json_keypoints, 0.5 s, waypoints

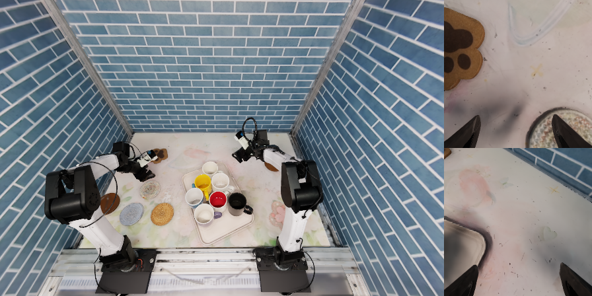R 494 -165 109, 52 54 -66, 71 -70 -1, 86. L 399 331 54, 34 -31 -89, -73 -68 -3, 79. Camera -56 -60 801, 64 -1 -77, -1 -100 1
{"right": {"points": [431.9, -229.2, 188.7, 457.0, -127.4, 110.1, 531.9, -201.8, 108.5]}, "left": {"points": [358.8, 368.9, 160.3, 363.1, 297.5, 52.1, 435.0, 365.1, 55.4]}}

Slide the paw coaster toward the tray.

{"right": {"points": [432.0, -229.2, 188.9, 457.0, -127.2, 110.2, 532.2, -202.1, 108.6]}, "left": {"points": [450.3, 483.5, 117.2, 439.7, 367.6, 53.5, 540.7, 418.5, 45.0]}}
